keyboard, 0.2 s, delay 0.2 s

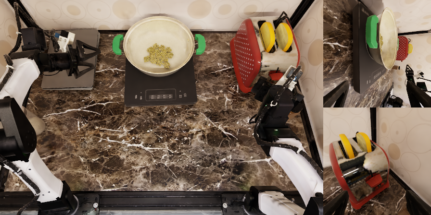R 383 649 374, 51 26 82, 85 0 -52, 92. L -246 667 479, 81 44 39, 47 -88 2, 92. Camera 847, -1 92 40, 100 1 0

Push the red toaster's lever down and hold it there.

esc
